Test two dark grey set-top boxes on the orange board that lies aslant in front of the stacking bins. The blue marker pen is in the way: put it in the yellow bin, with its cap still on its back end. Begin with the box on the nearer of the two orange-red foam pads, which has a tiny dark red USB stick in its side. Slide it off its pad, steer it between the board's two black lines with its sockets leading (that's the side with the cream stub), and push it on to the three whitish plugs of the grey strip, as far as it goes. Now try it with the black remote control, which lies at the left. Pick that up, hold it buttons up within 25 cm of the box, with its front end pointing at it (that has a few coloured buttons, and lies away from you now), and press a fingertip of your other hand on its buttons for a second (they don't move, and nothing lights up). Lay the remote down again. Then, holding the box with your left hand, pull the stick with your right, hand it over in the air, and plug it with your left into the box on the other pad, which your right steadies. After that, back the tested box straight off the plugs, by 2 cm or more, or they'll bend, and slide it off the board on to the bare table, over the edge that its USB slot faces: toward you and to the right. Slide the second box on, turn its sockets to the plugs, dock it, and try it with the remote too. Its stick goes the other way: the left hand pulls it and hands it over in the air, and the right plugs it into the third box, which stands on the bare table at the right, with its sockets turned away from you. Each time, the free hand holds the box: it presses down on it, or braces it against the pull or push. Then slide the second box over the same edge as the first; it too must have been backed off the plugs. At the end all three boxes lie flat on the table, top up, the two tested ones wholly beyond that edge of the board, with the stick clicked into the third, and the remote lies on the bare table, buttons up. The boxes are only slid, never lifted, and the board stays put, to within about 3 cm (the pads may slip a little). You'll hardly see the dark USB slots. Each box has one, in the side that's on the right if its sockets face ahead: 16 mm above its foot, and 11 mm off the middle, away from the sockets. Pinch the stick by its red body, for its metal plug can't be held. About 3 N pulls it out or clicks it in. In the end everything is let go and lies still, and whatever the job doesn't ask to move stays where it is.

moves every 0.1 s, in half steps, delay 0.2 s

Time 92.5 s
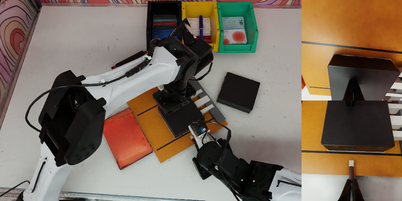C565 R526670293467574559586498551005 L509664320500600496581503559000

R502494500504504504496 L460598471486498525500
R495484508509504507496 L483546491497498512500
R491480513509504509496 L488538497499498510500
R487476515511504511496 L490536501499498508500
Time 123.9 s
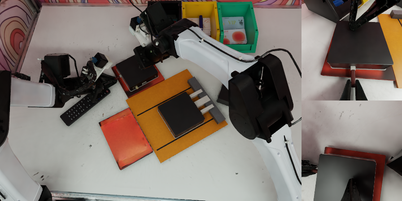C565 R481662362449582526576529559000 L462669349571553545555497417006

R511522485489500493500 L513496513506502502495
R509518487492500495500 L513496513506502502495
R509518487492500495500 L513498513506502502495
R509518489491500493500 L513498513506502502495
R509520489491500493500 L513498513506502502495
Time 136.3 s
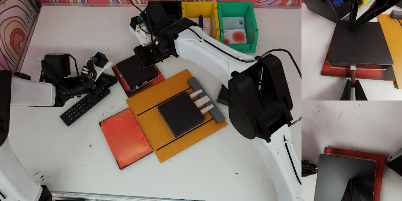C565 R482662362449582526576529558000 L462669349571553545555497417006

R510548479487500493500 L502492498
R510550479487500491500 L502494498
R510550479489500491500 L502494498
R510550479487500491500 L502494498
R510550479487500491500 L502494498
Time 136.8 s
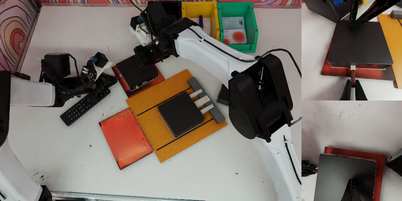C565 R482662362449582526576529558000 L462669349571554545555497417006

R510550479487500491500 L502494498
R510550479489500491500 L502494498
R510550479489500491500 L504496498
R510550479487500491500 L504496500
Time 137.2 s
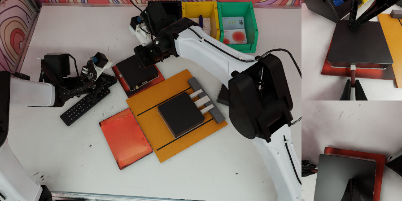C565 R482662362449582526576529558000 L461668348571554545555497417006

R510550479487500491500 L504496500
R510550479489500491500 L504496500
R510550479489500491500 L504496500
R500500500500500500500 L500500500500500500495
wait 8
R500494500 L494500496
R500484500 L487500493
R500478500 L481498487
R500472500 L477500484
R500474500 L475502482
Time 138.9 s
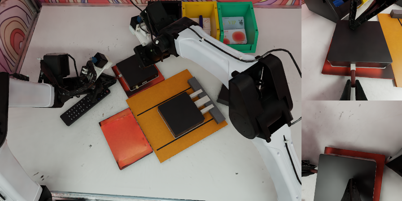C565 R482662362449583525576529558000 L461668348571554546555499416006

R500478502 L469506484
R498478504 L475510488494498500495
R496474506 L487514489492498501495
R496474506 L489524489488496503495
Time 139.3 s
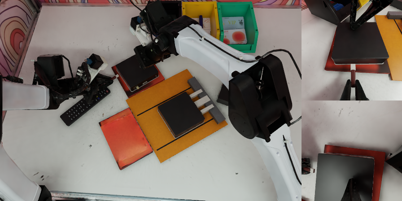C565 R482662361451584524577529558000 L459665347573551547553501415006

R494474506 L487528491486494505495
R496474506 L485528491486494505495
R495476508504500504500 L485528491486494505495
R495476508506500504500 L485528493488494505495
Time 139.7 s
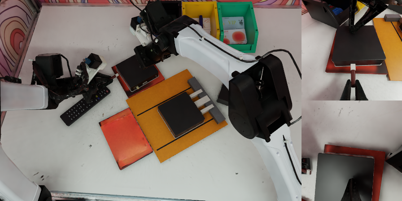C565 R483662361451584523577529557000 L459664346574550546552501415006

R493476511506500506500 L488524495490494505495
R491478511506500506500 L490520497492494505495
R491478511506500506500 L492518499494496502495
R491480511506500506500 L494516498
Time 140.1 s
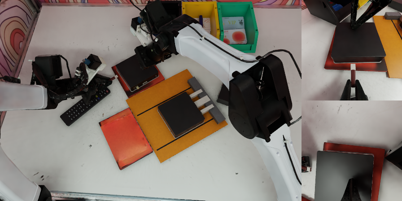C565 R483662360452585522577528557000 L458666346572552545553499415006

R493480511506500506500 L498512498
R491480511506500506500 L500510498
R493480511506500506500 L502506498
R493480511506500506500
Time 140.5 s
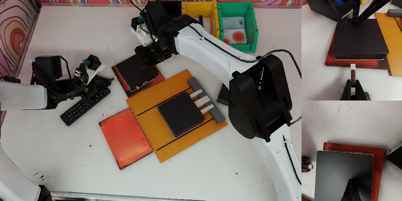C565 R483662360452585522577528557000 L457667346571553545555498416006

R493482511506500506500
R493482511506500506500
R493482509506500504500
R494486506
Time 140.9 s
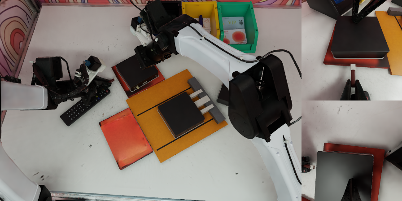C565 R483661361452584523577528557000 L457668345571554545555497416006

R496486504
R498488502
R498492500
R500492500
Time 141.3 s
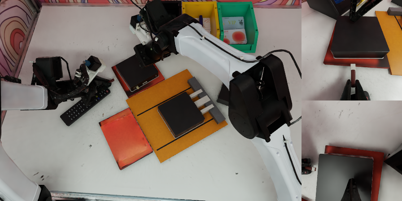C565 R482661362451584524577528557000 L457668345571554545555498416006

R500492500
R500494498
R500494498
R500494498
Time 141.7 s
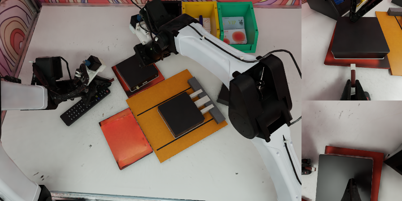C565 R482660362451584525577528557000 L457668346571554545555498416006

R500494498
R500494498
R500494498
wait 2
R500506498
R500506498
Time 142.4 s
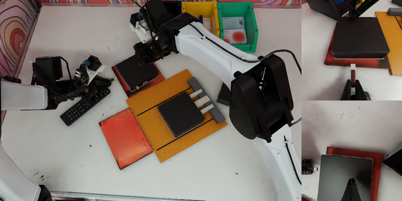C565 R482659362451583526577528558000 L457668346571554545555498416006

R500506498
R500510498 L502500498496500504495
R500514496 L502502496493500509495
R498518496 L502500498493500511495
R498520496 L502496502493500515495
R498520496 L502492506495500514495
R498520498 L502492506497500512495
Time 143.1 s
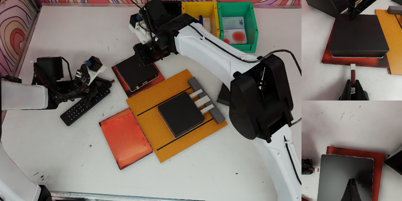C565 R482660362451583525577528558000 L458669345571556543555496416006

R500520498 L498490504499500510495
R500516500 L496490504501500510495
R502514500 L494490504501500508495
R502516498 L494490504501500508495
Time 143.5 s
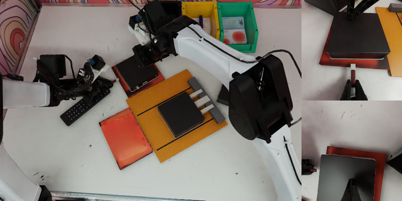C565 R481660361450583526576528558000 L459669345569558542554495416006

R504516498 L494490504501500508495
R504516498 L494490504503500508495
R502514498 L496490504
R500508500 L498490506
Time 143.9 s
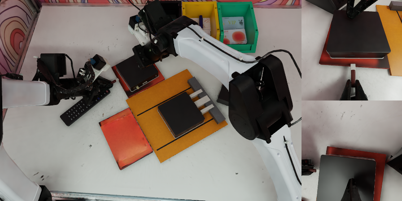C565 R482661361450583525576528558000 L458669345568561541555496416006

R500506500 L501490508
R500506500 L503490508
R500506500 L502492506
R500506500 L502494504
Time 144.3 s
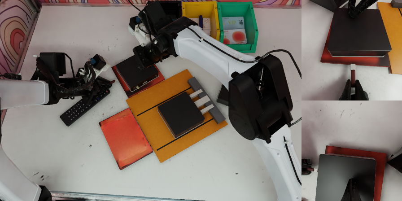C565 R482661361451583525577528558000 L458669345566562541555497416006

R500506500 L502494504
R500506500 L502494502
R500506500 L502496502
R500506500 L502496502
R500506500 L502498502
R500506500
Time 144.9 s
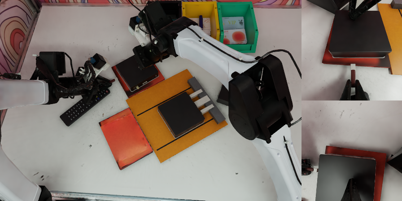C565 R482661361451583525577528558000 L458668345566562542555498416006

R500506500
R500506500
R500506500
R500506500
